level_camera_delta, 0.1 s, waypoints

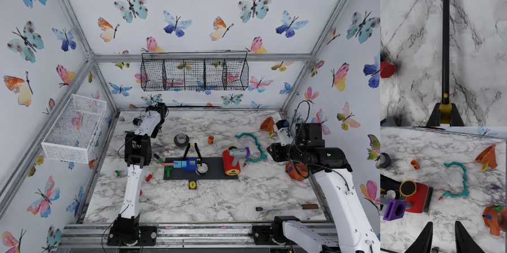R 334 614 381, -16 78 61, 98 5 19, 33. L -248 845 624, -46 88 11, 23 -1 97, 13. Camera 881, 0 77 63, 100 0 0

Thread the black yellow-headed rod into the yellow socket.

R469475506509495506501 L508474513515504502487
